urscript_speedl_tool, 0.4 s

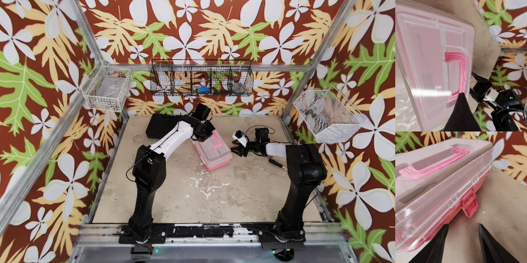R 208 807 544, -77 52 36, 43 1 90, 50. L 72 698 544, 47 81 34, 73 -58 36, 1. Camera 878, 0 78 63, 100 0 0

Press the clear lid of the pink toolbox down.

speedl(in_tool([-0.029, -0.003, 0.020, 0.01, -0.06, 0.02]), a=5) # right
rq_move(123) # right
speedl(in_tool([-0.003, -0.087, 0.013, 0.03, 0.00, 0.01]), a=5) # left
rq_move(250) # left
